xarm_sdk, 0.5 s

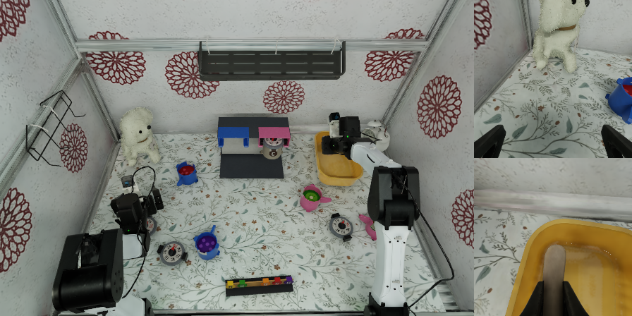R 617 -303 85, 70 6 -71, 8 -100 -1, 21. L 389 378 104, 90 23 -36, 26 -97 2, 95. Camera -124 62 897, 64 -1 -77, -2 -100 0
right.set_servo_cartesian([616.8, -303.3, 84.6, -179.0, -44.4, 3.9])
right.set_gripper_position(191)
left.set_servo_cartesian([389.1, 378.3, 103.9, 176.6, -68.8, 18.1])
left.set_gripper_position(845)

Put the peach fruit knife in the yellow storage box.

right.set_servo_cartesian([623.1, -315.7, 28.4, -180.2, -44.4, 1.3])
right.set_gripper_position(0)
